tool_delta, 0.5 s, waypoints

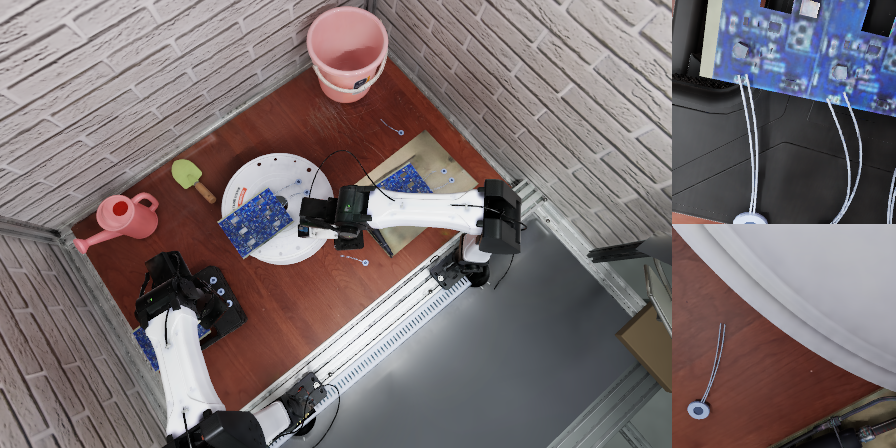R 29 803 155, -1 100 0, -7 0 100, 36. L -295 808 -20, -5 100 -6, -77 0 64, 36. Camera 918, 0 98 22, 100 0 0

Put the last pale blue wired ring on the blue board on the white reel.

R451436543501498534501 L500500500500500500499
